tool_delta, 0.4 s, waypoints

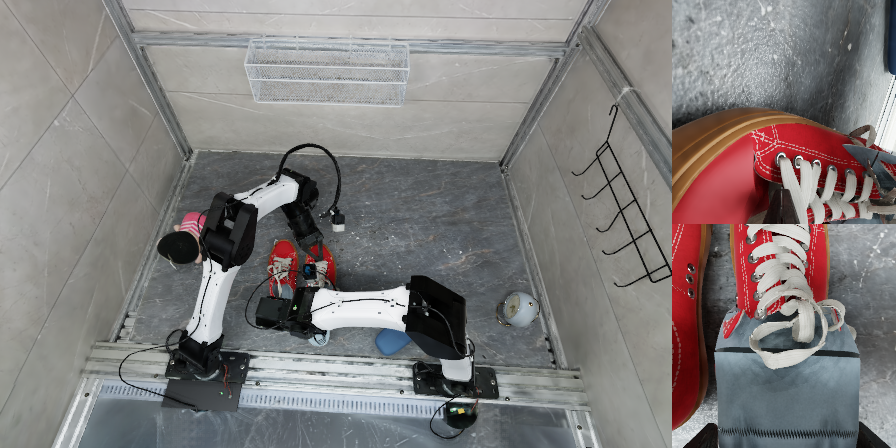R -48 854 315, 9 87 49, 99 -12 4, 75. L -52 879 475, 40 75 -53, 28 -65 -71, 0. Camera 938, 0 83 56, 100 0 0

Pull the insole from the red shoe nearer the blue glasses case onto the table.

R501498502501500500501 L496492509503497501501
